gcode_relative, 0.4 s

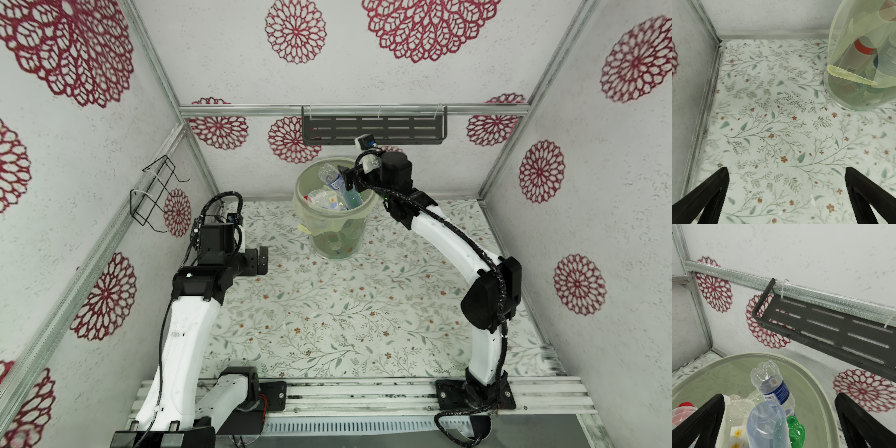R 528 8 386, 86 49 -13, 51 -86 10, 93. L 289 303 268, 69 0 -72, -1 -100 -1, 93. Camera -119 64 892, 64 0 -77, -1 -100 -1

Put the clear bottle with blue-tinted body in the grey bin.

T1 G91 G1 X-31.4 Y-16.4 Z28.1 A-0.2 B0.6 C0.0 S93.9
T2 G91 G1 X0.0 Y0.0 Z0.0 A0.0 B0.0 C0.0 S93.5
